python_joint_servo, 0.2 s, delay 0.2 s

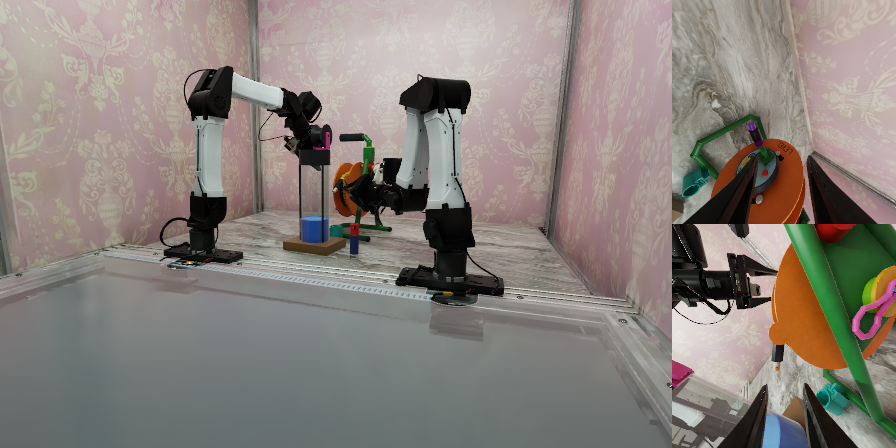R joints 40 98 22 77 -18 47, 274 1 151, 52 86 -3, 57 -37 -73, 35. L joints -20 94 87 -38 -2 -88, 433 153 231, 66 -20 -72, 67 -28 69, 50. Camera -796 -343 273, 92 33 -19, 34 -94 0
right.servo_j([0.705, 1.719, 0.377, 1.344, -0.316, 0.827])
right.gripper.move(0.035)
left.servo_j([-0.341, 1.645, 1.513, -0.664, -0.031, -1.532])
left.gripper.move(0.050)

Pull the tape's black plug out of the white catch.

right.gripper.move(0.034)
left.servo_j([-0.133, 1.858, 1.386, -0.407, 0.582, -1.349])
